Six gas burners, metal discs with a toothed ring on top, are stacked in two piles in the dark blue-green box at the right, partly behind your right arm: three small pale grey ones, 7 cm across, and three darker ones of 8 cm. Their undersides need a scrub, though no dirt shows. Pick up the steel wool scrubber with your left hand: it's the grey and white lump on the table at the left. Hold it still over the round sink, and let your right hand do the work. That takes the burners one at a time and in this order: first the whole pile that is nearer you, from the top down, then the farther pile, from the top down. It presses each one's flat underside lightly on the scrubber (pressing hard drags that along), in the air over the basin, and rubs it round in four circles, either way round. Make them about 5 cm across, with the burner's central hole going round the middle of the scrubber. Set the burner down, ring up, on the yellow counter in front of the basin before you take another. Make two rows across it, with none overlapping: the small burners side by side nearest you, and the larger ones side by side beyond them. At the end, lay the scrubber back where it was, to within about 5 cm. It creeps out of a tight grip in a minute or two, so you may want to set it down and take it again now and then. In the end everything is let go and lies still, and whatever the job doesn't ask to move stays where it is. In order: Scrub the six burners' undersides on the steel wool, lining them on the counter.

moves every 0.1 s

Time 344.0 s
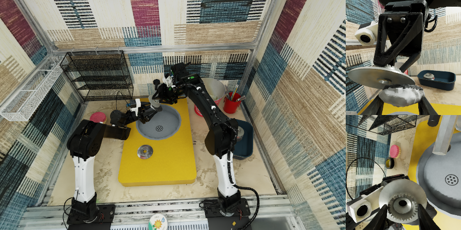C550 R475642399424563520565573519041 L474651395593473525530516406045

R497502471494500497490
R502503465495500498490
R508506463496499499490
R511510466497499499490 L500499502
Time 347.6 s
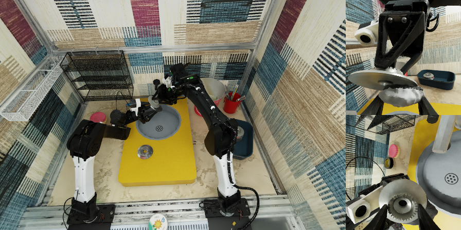C550 R475643398425564520566573517041 L474651395593474525529516406045

R504502464496499499490
R507504464496499499490
R512512472497499500490
R515517481
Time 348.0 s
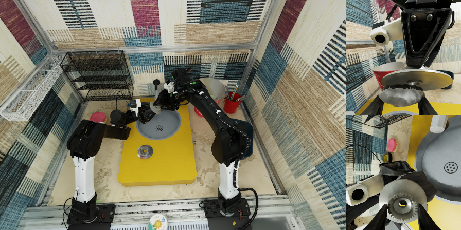C550 R478643390426565518567573515041 L474651395594474524529516405045

R516520493 L499499502
R517522502 L499499502
R513520511 L499500502
R508517517
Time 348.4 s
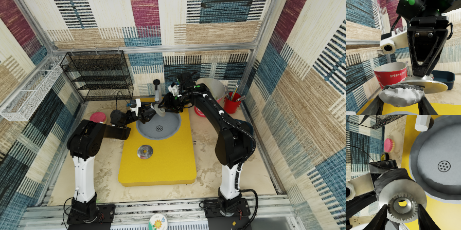C550 R483648390426564519567573514041 L474651395593474525530516406045

R499512521
R493506524
R487498517499497499490
R484493510498497499490
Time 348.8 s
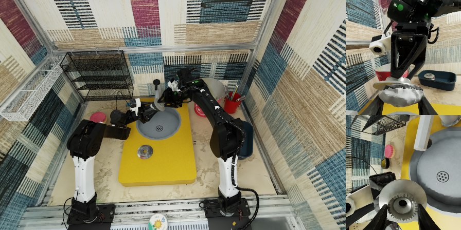C550 R481648400425563520566573516041 L474651396593473526531515406045

R482490498497497498490 L501501498
R481488488496498498490 L500501498
R485490479495499498490 L500501498
R490493474495499498490 L501501498
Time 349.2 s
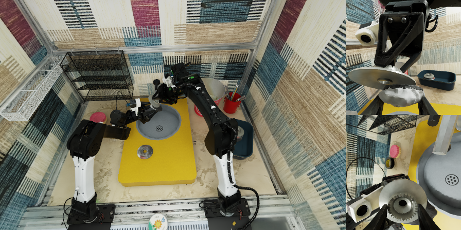C550 R475642399424562519565573518041 L474651396593473525530516406045

R496500480495500497490
R500500475495500498490
R502499470496499498490
R504499469496499499490
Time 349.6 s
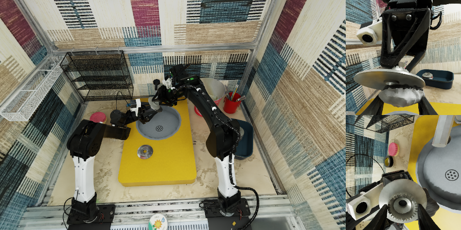C550 R476642395426564519567573516041 L474651395594474524529516406045

R502498475497499499490 L499500502
R502501482 L499500502
R503503486 L499499502
R506504487
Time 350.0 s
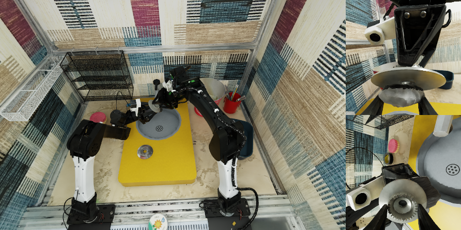C550 R476643391426564518567573516041 L474651395594474524529516406045

R507504486 L499500502
R508505486
R508506487
R507504489
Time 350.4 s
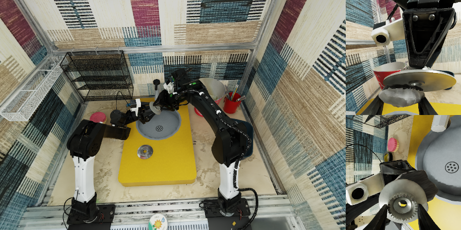C550 R477644389426564518567573516041 L474651395593474524529516406045

R505503491
R504502492
R505502492
R500500500500500500490
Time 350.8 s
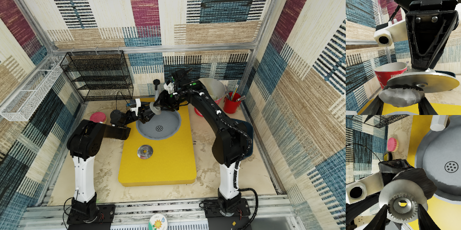C550 R478644389426564518567573515041 L474651396593473525530516406045

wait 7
R509493499
R518486498
R529492478502497493490
R537498459505494487490
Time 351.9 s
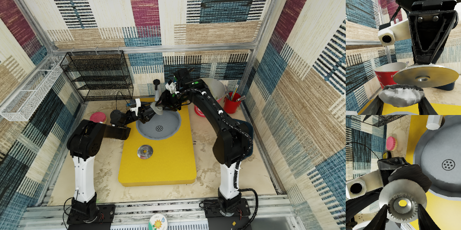C550 R481644387427567517569571516041 L474651396593473526530516406045

R537511438507491481490
R534518428509490477490
R517530429510489475490
R502540435510489473490
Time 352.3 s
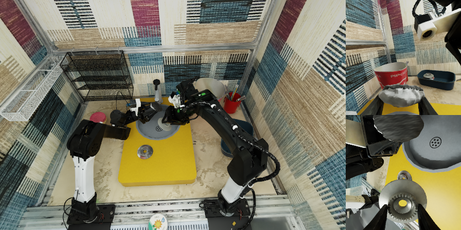C550 R489649364440579513578555528041 L474651395593473525530516406045

R487549446510491473490
R479551457511493474490
R475549465512495476490
R473546469513497477490
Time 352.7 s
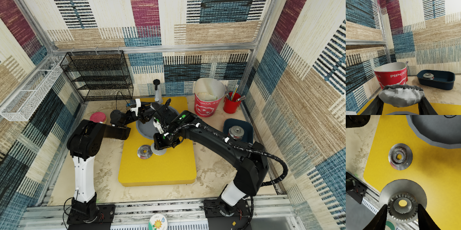C550 R480664343459591511583532546041 L474651395593474525530516406045

R471547472513499478490
R472551472512500477490
R478547479511501479490
R483540486510502482490
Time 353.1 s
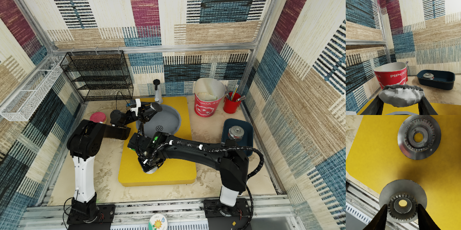C550 R469678330476596514582512556041 L474651395593474525530516406045

R487529501509504488490
R488520510508504494490
R489516516507504497490
R490516518506504499490
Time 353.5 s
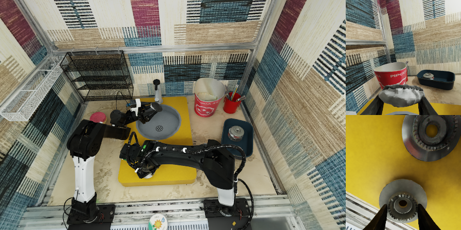C550 R465688328486597518583501556041 L474651395593474525530516406045

R489516518505503499490
R490517519505503499490
R494511516504503499531
R497507514504502499531
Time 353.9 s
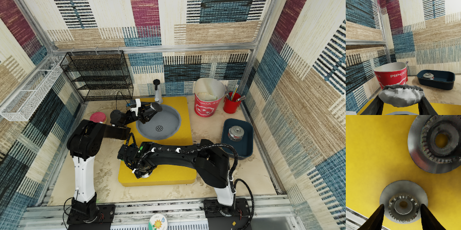C550 R461691330485597520583502556060 L474651395593474525530516406045

R502506511503502498521
R503503509503502498500
R504496508503502497500
R506490507503502497500
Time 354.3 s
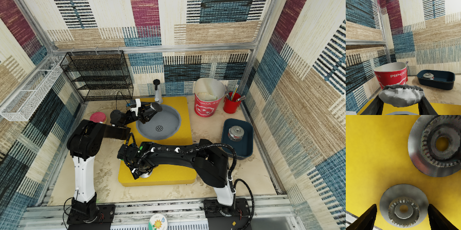C550 R460691331484596521583502555071 L474651395593474525530516406045

R508480503502502497500
R511474498502501497500
R513472496502501496500
R514470496502502497500
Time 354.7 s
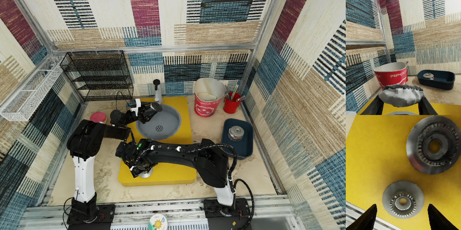C550 R461687331486597521584500555071 L474651395593474525530516406045

R512475496502502498500
R511481497
R510487499
R508490501
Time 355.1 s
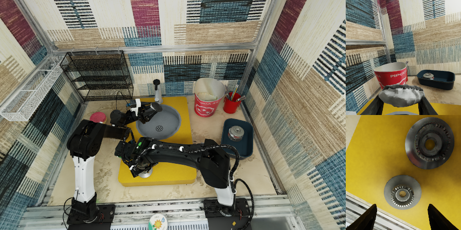C550 R462683330486597521584500555071 L474651395593474525530516406045

R507490501
R506490501
R504490501
R503492501
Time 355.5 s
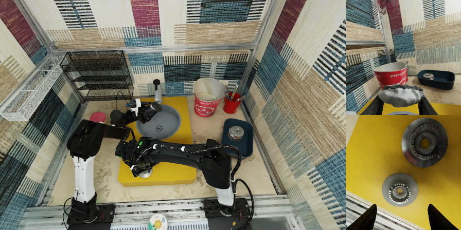C550 R463682330487597522584499554071 L474651395593474525530516406045

R501496501
hold
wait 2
R511497499500502500500
R522493498500504500500
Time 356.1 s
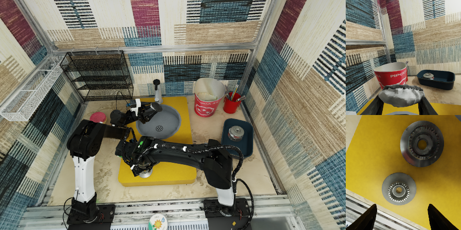C550 R464680330487596524585499553071 L474651395593474525530516406045

R545491504500508500500
R563492511499512499500
R575499524499516498500
R577505533499517498500
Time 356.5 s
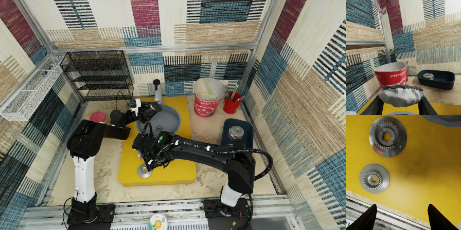C550 R479675333487596525590500544071 L474651395593474525530516406045

R575510534499516497500
R572512533498513497500
R569511533498511498500
R568511532498510499500
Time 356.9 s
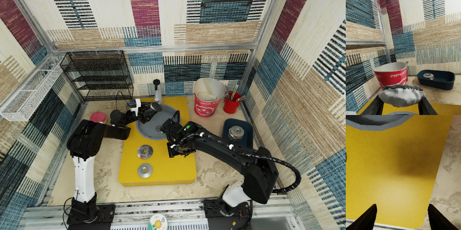C550 R505675346495596528597498523071 L474651395593474525530516406045

R567511531498509500500
R565511531498508500500
R564510532498508501500
R563511532498507501500
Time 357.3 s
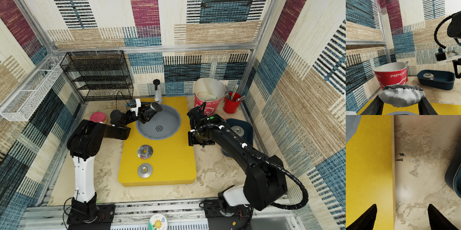C550 R532676359502596528600498501071 L474651395593474525530516406045

R563511533498507502500
R562512534498506502500
R561512537498506502500
R560508541499507502500
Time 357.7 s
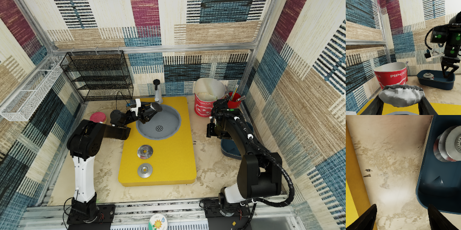C550 R556678369507597525599497485071 L474651395593474525530516406045

R561506543501507502500
R563507543501508502500
R560515538501508503500
R556523534501508503500
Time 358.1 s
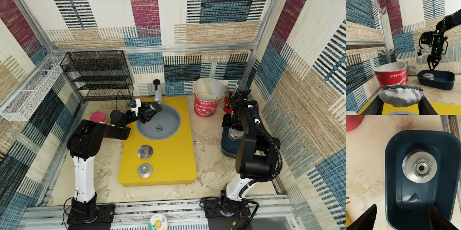C550 R578679381511596524595497470071 L474651395593474525530516406045

R542537525500504503500
R532545519
R519544514501497503500
R512542509501496503500
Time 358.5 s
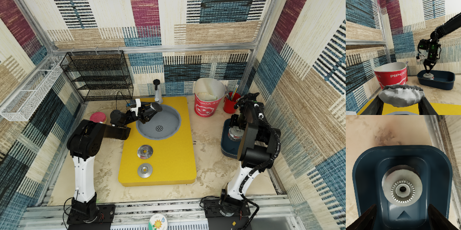C550 R589688386512596524594497466071 L474651395593474525530516406045

R504532505501496503500
R501523504501497503500
R500516503501497503500
R499515502500497503500
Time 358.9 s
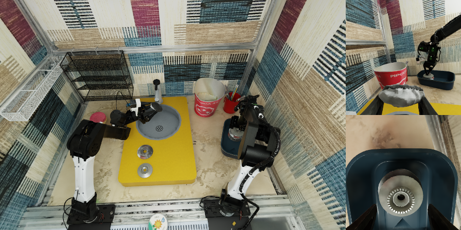C550 R590691387512596526594497467071 L474651395593474525530516406045

R498516500499498503500
R498516499498498503500
R498515498498499503500
R499511498
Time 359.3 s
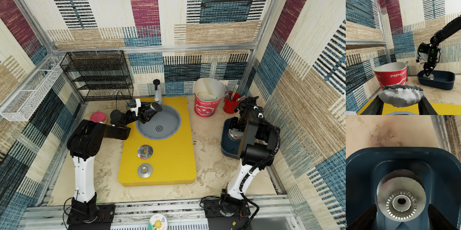C550 R589695387509596525595499468071 L474651395593474525530516406045

R499505499
hold
hold
hold
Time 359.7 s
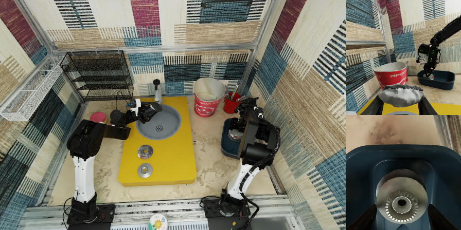C550 R589695387509596525595500468071 L474651395593474525530516406045

hold
hold
R500499500500500500479
R500499500499500500479
R500499500500500500480
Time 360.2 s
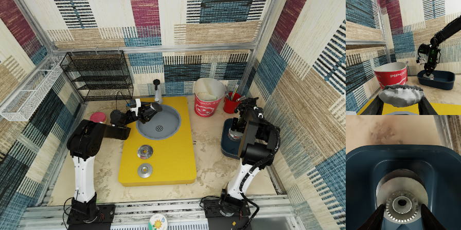C550 R589695387508596525595500468049 L474651395593474525530516406045

R500499500500500500491
R500499500499500500482
R500500499499500500486
R500490498499500500487
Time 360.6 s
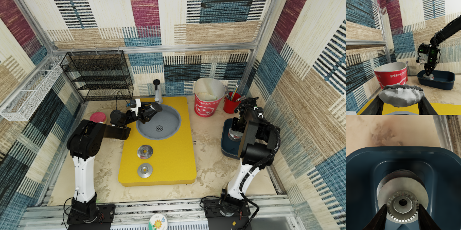C550 R589695387509596525595500468042 L474651395593474525530516406045

R500479498499500500487
R500462500500500500487
R501448502
R482440503502497504490
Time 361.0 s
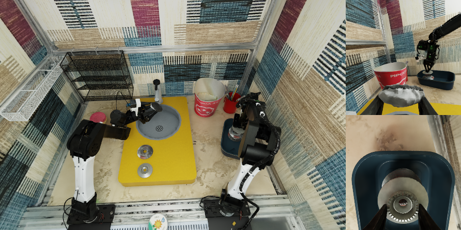C550 R590688388508597524595500468042 L474651395593474525530516406045

R462437500502494509490
R437446498502490517490
R418454498503487522490
R410460497504486526490
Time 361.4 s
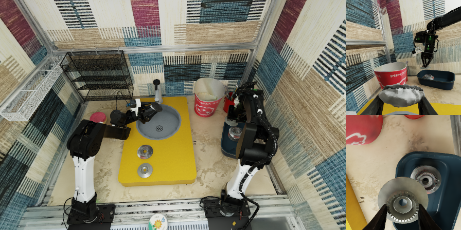C550 R577674390495597525597510477042 L474651395593474525530516406045

R409461498504487527490
R410458500506487528490
R410455502507488528490
R410455503507488529490
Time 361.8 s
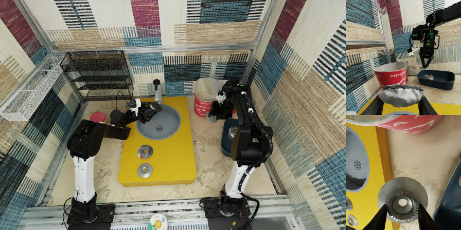C550 R546666391465591523593537494042 L474651395593474525530516406045

R410454503506488529490
R411455504506487530490
R411457506505487530490
R419465509504488528490
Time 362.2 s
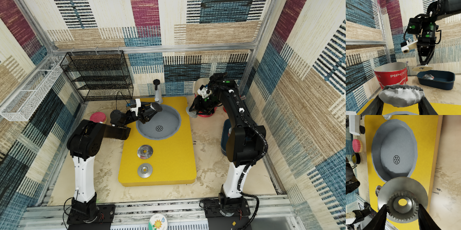C550 R522656391443580520582557507042 L474651395593474525530516406045

R427470511503490525490
R438473512503494518490
R446473514504497513490
R449474515504499509490
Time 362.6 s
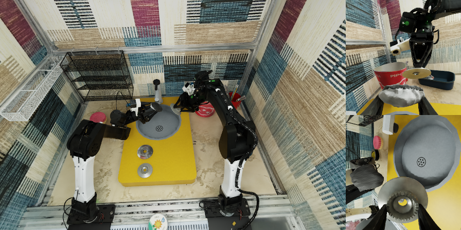C550 R500652393429569514570570513042 L474651395593474525530516406045

R451476516504500507490
R458481516503501505490
R465485515503502503490
R479488512502503502490
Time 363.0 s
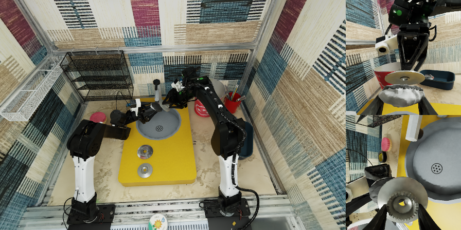C550 R487648397426566513568572515042 L474651395593474525530516406045

R490490509503503502490
R497490506503502502490
R498490505504501502490
R498490505504501502490
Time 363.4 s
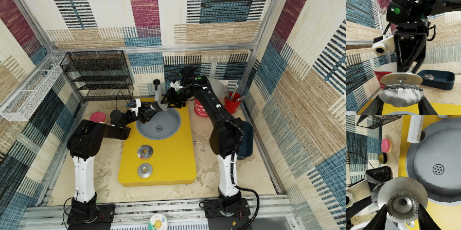C550 R486648397427566514568572513042 L474651395593474525530516406045

R498490505504501502490
R498491505504501502490
R498491503503500501490
R499493502
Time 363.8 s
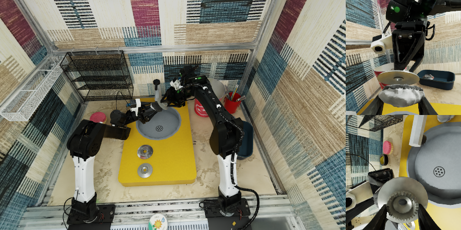C550 R485647399426565516567573514042 L474651395593474525530516406045

R499494500
hold
R500504498
R500504498
R500504498
R500504498
R500504498
R500503499
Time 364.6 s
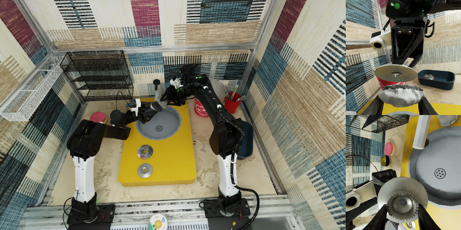C550 R485645399426565517567573515042 L474651395593474525530516406045

R500503499
R500503499
R499502500
R499502500
R499502500
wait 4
R489508502
R477517504
